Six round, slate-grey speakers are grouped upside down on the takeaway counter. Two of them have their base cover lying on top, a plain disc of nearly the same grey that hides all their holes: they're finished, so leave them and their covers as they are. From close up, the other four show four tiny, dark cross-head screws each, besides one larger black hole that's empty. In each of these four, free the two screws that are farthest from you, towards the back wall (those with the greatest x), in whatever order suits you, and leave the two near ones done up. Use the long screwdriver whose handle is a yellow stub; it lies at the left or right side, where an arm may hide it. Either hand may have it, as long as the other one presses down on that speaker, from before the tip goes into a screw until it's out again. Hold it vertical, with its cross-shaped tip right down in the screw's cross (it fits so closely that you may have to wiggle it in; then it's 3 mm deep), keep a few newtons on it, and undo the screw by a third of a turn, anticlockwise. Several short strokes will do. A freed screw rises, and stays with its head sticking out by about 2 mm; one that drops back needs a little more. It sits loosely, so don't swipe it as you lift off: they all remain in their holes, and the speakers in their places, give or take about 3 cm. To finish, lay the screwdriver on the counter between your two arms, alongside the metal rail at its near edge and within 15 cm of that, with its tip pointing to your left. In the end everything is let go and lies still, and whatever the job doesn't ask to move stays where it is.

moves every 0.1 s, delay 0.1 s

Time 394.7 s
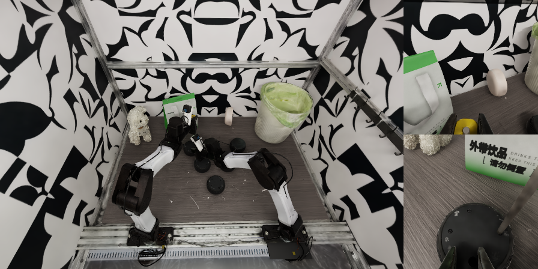C551 R491714394435550557566501575022 L495658406541512591591500459022

R504514496496500496500 L507524507487501503490
R503514496496500496500 L497520508489500499490
R503514496496499496500 L484515506493500494490
R504514496496500496500 L484514491500499495490
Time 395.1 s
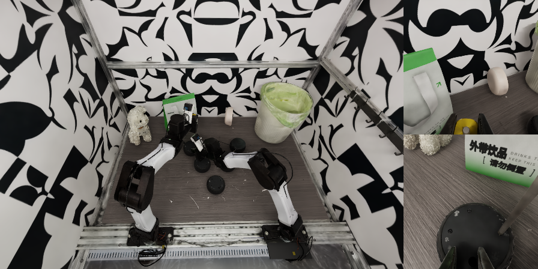C551 R491714394435550557566501575022 L495659409540516590592497460022

R504514496496500496500 L489516479505499499490
R504514496496500496500 L506522474503500508490
R503514496496499496500 L517528478498500516490
R504514496496499496500 L521529494489501517490
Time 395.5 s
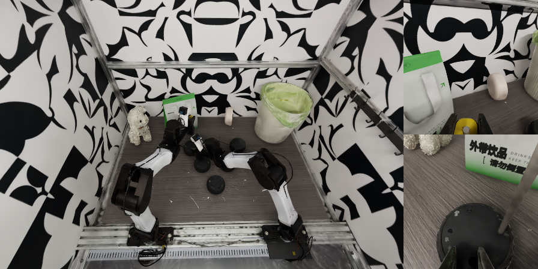C551 R491714394435550557566501575022 L494659404539507592592499460022

R504514496496500496500 L518530505482502515490
R504514496496500496500 L501524516480502505490
R504514496496500496500 L488518520482501497490
R503514496496500496500 L478514507491500492490
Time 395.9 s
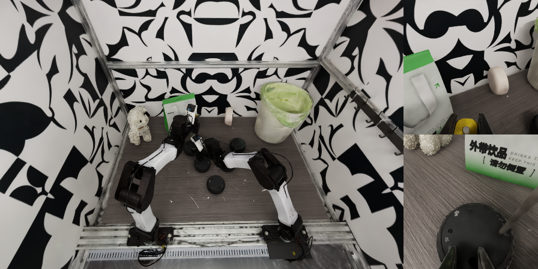C551 R491714394435550557566501575022 L498659409540517590592501460022

R504514496496500496500 L471510498499499489490
R504514496496500496500 L486514482505499496490
R504514496496500496500 L501518470507499504490
R504514496496499496500 L518524473501500513490
